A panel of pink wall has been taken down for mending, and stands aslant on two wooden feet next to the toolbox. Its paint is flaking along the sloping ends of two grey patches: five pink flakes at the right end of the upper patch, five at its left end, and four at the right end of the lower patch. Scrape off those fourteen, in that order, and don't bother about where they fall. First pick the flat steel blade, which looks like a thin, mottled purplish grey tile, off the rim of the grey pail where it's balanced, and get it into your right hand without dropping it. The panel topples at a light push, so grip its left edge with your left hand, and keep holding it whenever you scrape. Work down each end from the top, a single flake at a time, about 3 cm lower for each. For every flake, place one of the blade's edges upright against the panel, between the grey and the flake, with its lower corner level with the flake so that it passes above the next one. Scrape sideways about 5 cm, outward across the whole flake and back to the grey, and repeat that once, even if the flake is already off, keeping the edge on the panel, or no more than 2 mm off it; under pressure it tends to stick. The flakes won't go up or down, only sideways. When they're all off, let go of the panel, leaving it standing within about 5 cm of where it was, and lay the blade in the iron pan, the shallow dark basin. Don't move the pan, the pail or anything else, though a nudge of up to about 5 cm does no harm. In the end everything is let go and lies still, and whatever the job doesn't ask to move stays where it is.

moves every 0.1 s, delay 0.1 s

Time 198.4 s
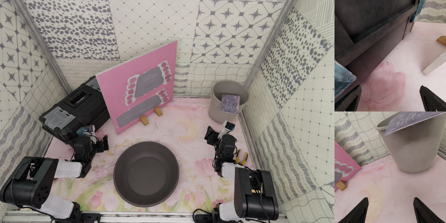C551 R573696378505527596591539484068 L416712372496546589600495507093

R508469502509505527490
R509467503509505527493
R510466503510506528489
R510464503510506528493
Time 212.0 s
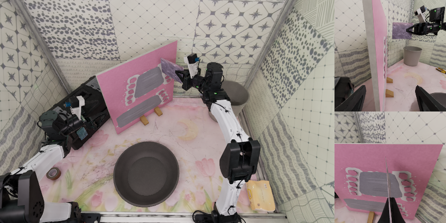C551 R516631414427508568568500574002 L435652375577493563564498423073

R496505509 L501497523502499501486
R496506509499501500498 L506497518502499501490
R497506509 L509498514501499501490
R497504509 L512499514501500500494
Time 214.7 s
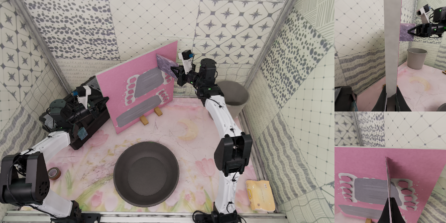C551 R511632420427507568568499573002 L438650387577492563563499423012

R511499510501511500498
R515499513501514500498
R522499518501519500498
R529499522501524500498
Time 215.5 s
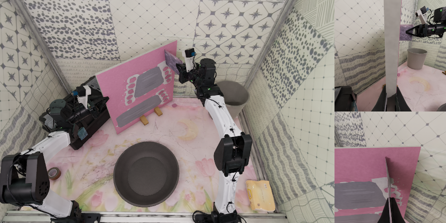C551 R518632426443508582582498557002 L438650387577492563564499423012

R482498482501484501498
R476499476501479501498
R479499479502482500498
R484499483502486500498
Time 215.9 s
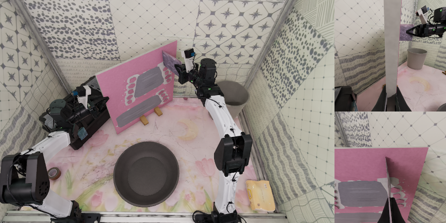C551 R515632424436507577577500564002 L438650387577492563564499423012

R497500495501497500498
R507500505501506499498
R516500512501514499498
R524500517502520499498
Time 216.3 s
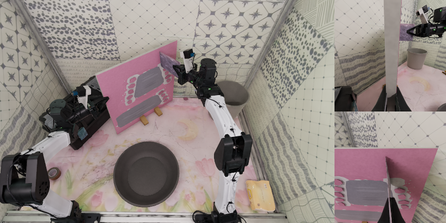C551 R514631423433507574574500567002 L438650387577492563564499423012

R521500515502518499498
R516499510502513500498
R501498498501501500498
R489498489501491500498
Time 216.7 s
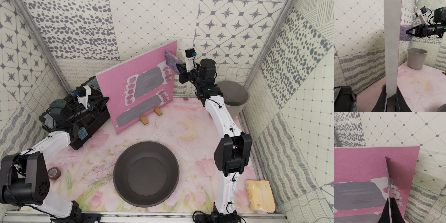C551 R518632427444507582582499557002 L438650387577492563564499423012

R481498481501483500498
R475498475501478500498
R478498477501481500498
R483498482501486500498
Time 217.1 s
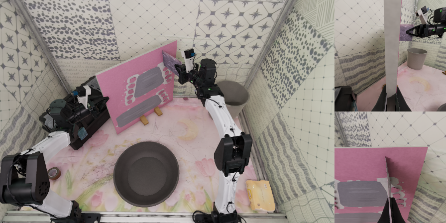C551 R515632424436507577577500564002 L438650387577492563564499423012

R493501482502490500498
R501504479502491499498
R503511482501492499498
R505507487502494499498
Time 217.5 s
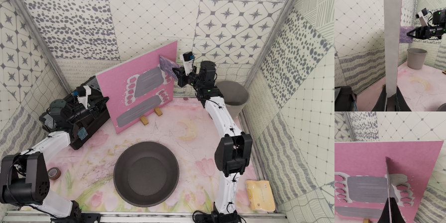C551 R513637422430509571571502570002 L438650387577492563563499423012

R505498491505496500498
R506492493507497500498
R505492494506498500498
R505491494506498499498
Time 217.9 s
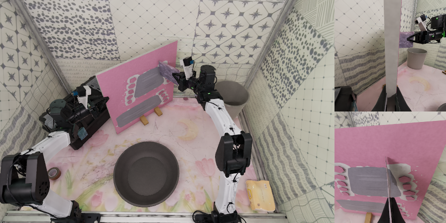C551 R514642421428511569569504572002 L438650387577492563563499423012

R502490496506498499498
R501491499506498499498
R499490501507499500498
R498490503507499500498
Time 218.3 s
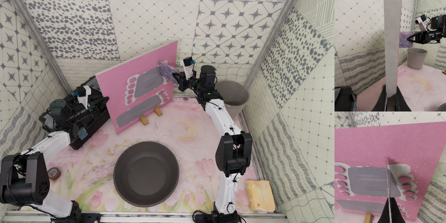C551 R514642421428510569569503572002 L438650387577492563563499423012

R499491503507499500498
R500494503505499499498
R501495501504499499498
R501494501504499499498
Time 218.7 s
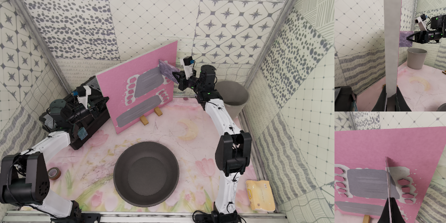C551 R513641422428508569569502572002 L438650387577492563563499423012

R501495500504499499498
R501496500504499499498
R501497500503499499498
R500498500
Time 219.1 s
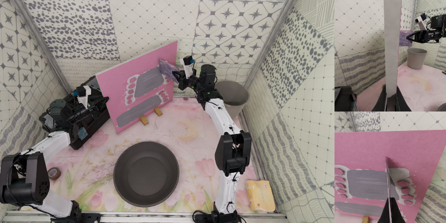C551 R513640422428507569569500573002 L438650387577492563563499423012

R500498499
hold
hold
hold
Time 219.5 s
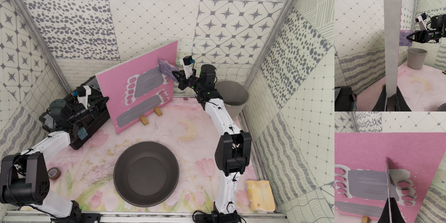C551 R513639422427506568568499573002 L438650387577492563563499423012

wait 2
R504500503500503500498
R508500507500506500498
R513500512500510500498
R518500516499514500498
R524500521499520500498
R532500526499526500498
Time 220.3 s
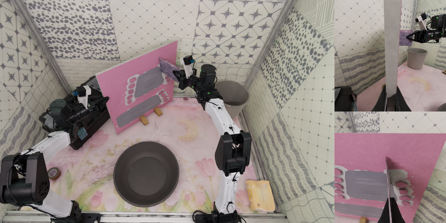C551 R514639423430506571571498571002 L438650387577492563563499423012

R528500522500522500498
R522500516500517500498
R505500503500504501498
R493500493499493501498
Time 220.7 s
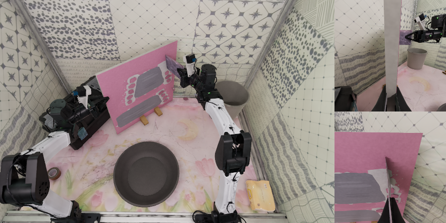C551 R520639428441507581581497559002 L438650387577492563564499423012

R484500485499485501498
R477500479499480501498
R481501483499484501498
R488502489499490500498
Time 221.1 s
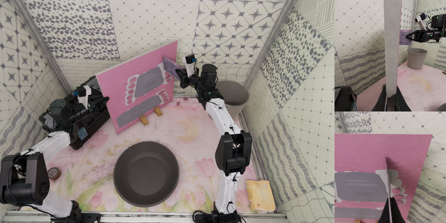C551 R517639425433506574574498567002 L438650387577492563563499423012

R502503502499502500498
R513503512498511500498
R522503519498519500498
R528503523498523500498
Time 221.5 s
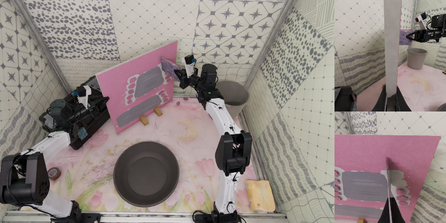C551 R516638424432506573573497568002 L438650387577492563563499423012

R523503518499519500498
R516502512499513501498
R501502500499501501498
R488502491498491501498
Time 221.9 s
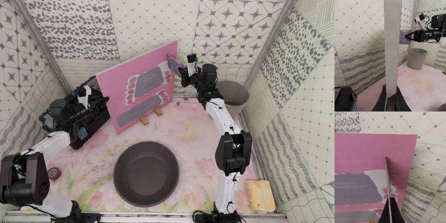C551 R521639428443506582582496557002 L438650387577492563563499423012

R480503483498484501498
R477503479498480501498
R481503482498484501498
R488504488498489500498
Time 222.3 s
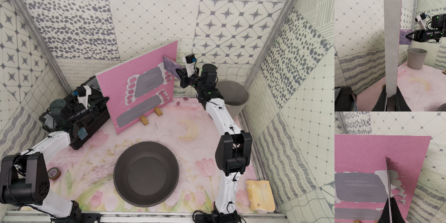C551 R517638425433506574574497567002 L438650387577492563563499423012

R494504494498494500498
R498511497497497500498
R499517499496498499498
R500521500496499499498
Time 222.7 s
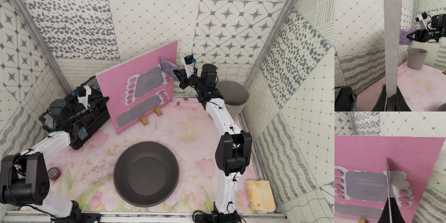C551 R515638423428505569569497572002 L438650387577492563563499423012

R501524501495499499498
R501526501495499499498
R502523502496500500498
R502522502496500500498
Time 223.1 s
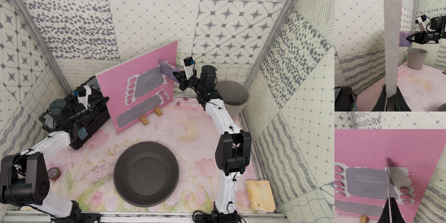C551 R514641423427507568568498573002 L438650387577492563563499423012

R502521502497500500498
R502517502499500500498
R503515502500500500498
R502513502
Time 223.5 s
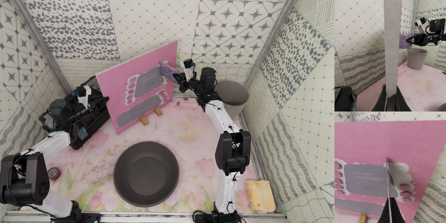C551 R515644423427507568568498573002 L438650387577492563563499423012

R502511502
R501511501
R501512501
R501513501
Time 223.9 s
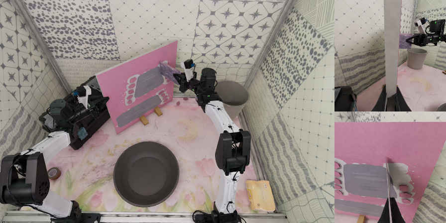C551 R515644423427505568568497573002 L438650387577492563563499423012

R501511501
R501508501
R501504500
hold
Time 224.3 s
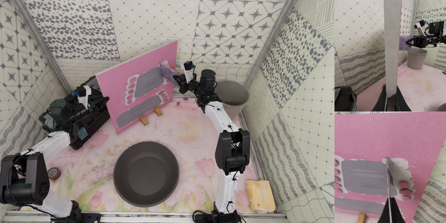C551 R515647423427507568568499573002 L438650387577492563563499423012

hold
hold
R500498499
R500498500
R500498499
R500498499
R500498500
R500498500
R500498499
R500498500
hold
R500498500
hold
R500498500
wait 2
R503498503501503500498
R507498507501506501498
R512498512501510501498
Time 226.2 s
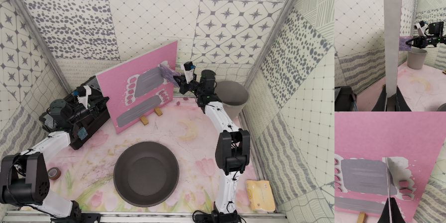C551 R515648424427507568568499573002 L438650387577492563564499423012

R516498516501514501498
R523499520500519501498
R527500523500522501498
R523500519500519501498
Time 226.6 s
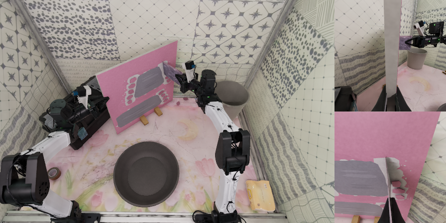C551 R519647427436507576576497565002 L438650387577492563564499423012

R518500514500515501498
R503500503499503501498
R491500493499492502498
R482500485499485502498
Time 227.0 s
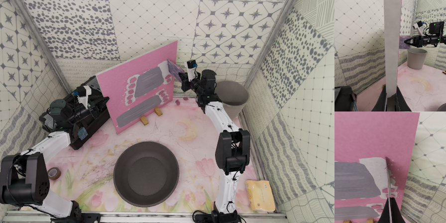C551 R522647429442507581581496559002 L438650387577492563564499423012

R477500479499480501498
R482501483499485501498
R488501489499490501498
R502501502499502501498
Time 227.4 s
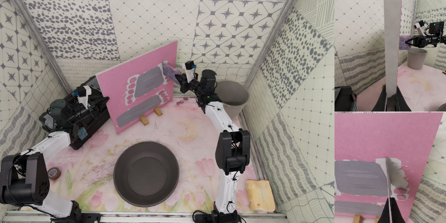C551 R517647425430506572572498570002 L438650387577492563564499423012

R512501512499511500498
R521501519499518500498
R527501522499522501498
R521500518499518501498
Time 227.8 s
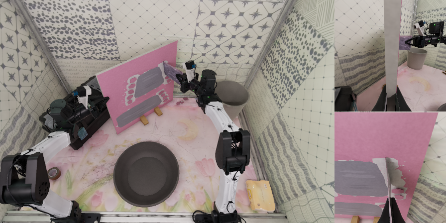C551 R519647427435507576576497565002 L438650387577492563564499423012

R515500512499513501498
R500500501500501501498
R489499491500491502498
R481499484500484502498
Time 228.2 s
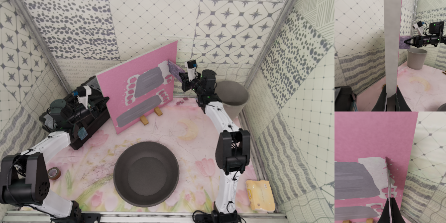C551 R522647429442507581581497558002 L438650387577492563564499423012

R477500480500481501498
R482500483500485501498
R488500489499490501498
R493501494499494501498
